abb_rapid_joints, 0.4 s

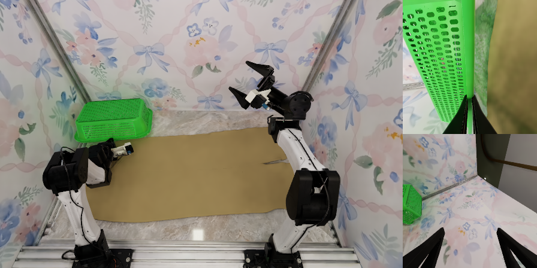R joints -1 99 84 59 -59 -31, 434 -166 477, 39 85 36, 17 -45 88, 92. L joints 13 123 45 67 6 92, 499 396 53, 97 11 -21, -21 -2 -98, 9. Camera -119 -43 876, 63 0 -78, 0 -100 1
T_ROB_R: MoveAbsJ [-0.6,99.1,83.6,59.4,-58.8,-30.8], vmax, fine, tool0;
T_ROB_R: g_MoveTo 92.1;
T_ROB_L: MoveAbsJ [12.5,123.5,44.7,66.9,6.0,92.3], vmax, fine, tool0;
T_ROB_L: g_MoveTo 9.4;

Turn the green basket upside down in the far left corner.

T_ROB_R: MoveAbsJ [-0.7,99.3,83.8,58.9,-58.5,-30.9], vmax, fine, tool0;
T_ROB_R: g_MoveTo 93.0;
T_ROB_L: MoveAbsJ [12.6,125.3,45.7,68.5,11.0,92.7], vmax, fine, tool0;
T_ROB_L: g_MoveTo 0.0;
